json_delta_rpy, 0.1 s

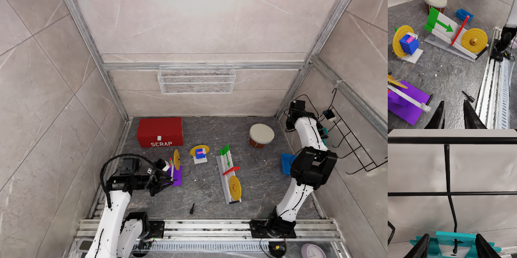R 382 -580 275, -12 -94 -31, -99 12 2, 59. L 162 172 204, 25 -83 -50, -88 -41 24, 24. Camera -116 60 901, 64 0 -77, 0 -100 0

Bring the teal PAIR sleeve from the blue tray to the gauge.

{"right": {"position": {"x": -0.9, "y": -0.6, "z": -0.4}, "rotation": {"roll": 0.1, "pitch": 0.1, "yaw": -0.1}}, "left": {"grip": 0.26}}
